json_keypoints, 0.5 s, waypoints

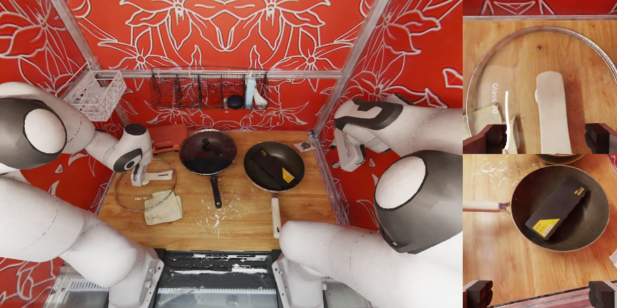R 348 -455 279, 5 28 -96, 98 -18 0, 78. L 363 354 130, 1 24 -97, 100 2 1, 65. Camera -121 -51 876, 62 0 -78, 1 -100 0
{"right": {"points": [341.7, -489.3, 393.9, 299.5, -446.7, 279.0, 395.9, -464.2, 278.9]}, "left": {"points": [362.5, 325.1, 246.3, 406.0, 354.7, 130.3, 320.6, 353.4, 129.4]}}

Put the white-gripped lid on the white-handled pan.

{"right": {"points": [341.7, -489.5, 394.0, 299.6, -447.0, 279.0, 396.0, -464.6, 279.0]}, "left": {"points": [377.6, 335.1, 240.5, 418.1, 370.1, 124.7, 331.9, 365.1, 125.3]}}
